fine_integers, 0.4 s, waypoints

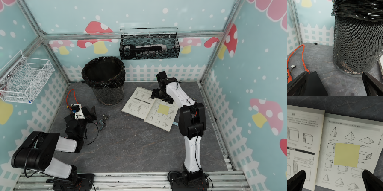R 462 -189 118, 29 2 -96, -27 -96 -10, 93. L 374 290 143, 100 2 -7, 3 -99 10, 93. Camera -115 -62 882, 63 -1 -78, -1 -100 0
46196,-18883,11753,-30174,4319,-4441,9304,37425,29014,14340,22543,1394,21107,9339

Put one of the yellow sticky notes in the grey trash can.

44763,-20322,7827,-30908,4820,-2259,9360,37403,28991,14347,22522,1275,20975,9355
